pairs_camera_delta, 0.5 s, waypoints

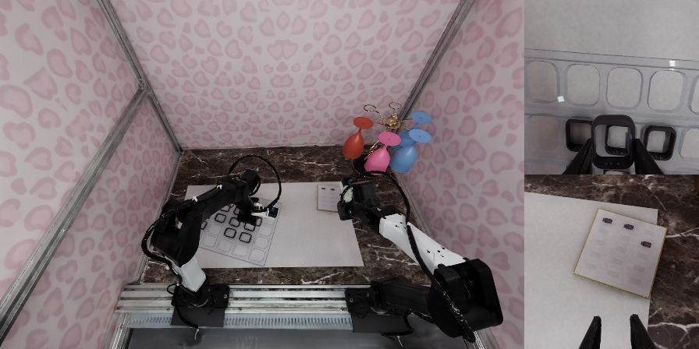R 320 127 863, -6 4 100, 98 -17 6, 27. L -29 184 890, 29 61 73, -23 79 -57, 37. Camera 887, -5 -61 -79

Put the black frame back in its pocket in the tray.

R: position x=+0 y=+0 z=+0 rotation rx=+0.1 ry=+0.0 rz=+0.0 grip=+3 | L: position x=-144 y=+7 z=+3 rotation rx=+2.3 ry=+2.8 rz=+2.0 grip=-37
